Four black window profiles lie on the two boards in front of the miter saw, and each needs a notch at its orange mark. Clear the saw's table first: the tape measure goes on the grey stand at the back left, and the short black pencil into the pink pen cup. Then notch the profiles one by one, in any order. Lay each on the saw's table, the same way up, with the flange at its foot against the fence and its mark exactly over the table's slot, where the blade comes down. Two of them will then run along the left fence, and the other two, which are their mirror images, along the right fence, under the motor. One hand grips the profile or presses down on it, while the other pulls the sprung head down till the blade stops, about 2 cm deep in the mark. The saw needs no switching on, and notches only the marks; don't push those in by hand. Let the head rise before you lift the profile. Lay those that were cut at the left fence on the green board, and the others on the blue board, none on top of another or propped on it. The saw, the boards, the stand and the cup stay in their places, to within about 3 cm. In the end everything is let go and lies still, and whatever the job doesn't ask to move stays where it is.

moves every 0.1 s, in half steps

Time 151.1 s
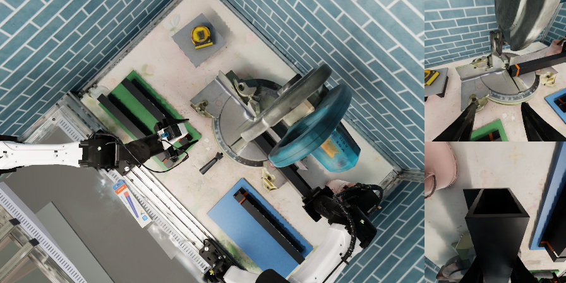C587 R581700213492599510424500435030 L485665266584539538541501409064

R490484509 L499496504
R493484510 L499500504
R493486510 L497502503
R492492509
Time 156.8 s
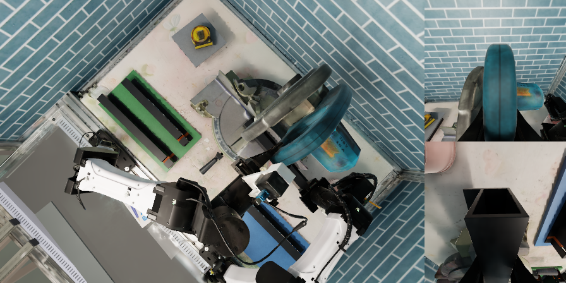C587 R579702220490599511424499435030 L535607251574507567567500426031

L467570457499506502490
L451596445
L443614439497498505490
L441632438496496507490
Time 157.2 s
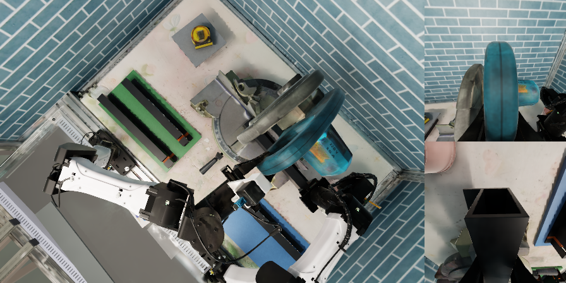C587 R579702220490599511424499435030 L529615245577503563564499423031

L441644438496494509490
L446654441496492509490
L449664444494492508490
L455666450494492508490
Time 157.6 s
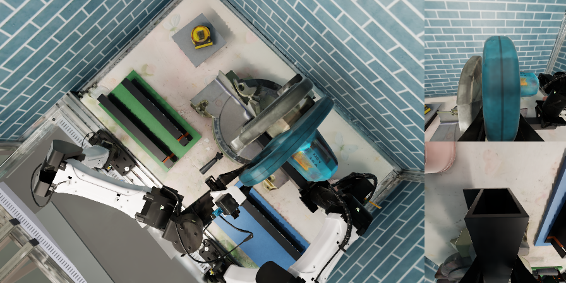C587 R579702220490599511424499435030 L521629238577501563563500423031

L460666455494492508490
L469660463494492508490
L475654470494494508490
L481650476494494508490
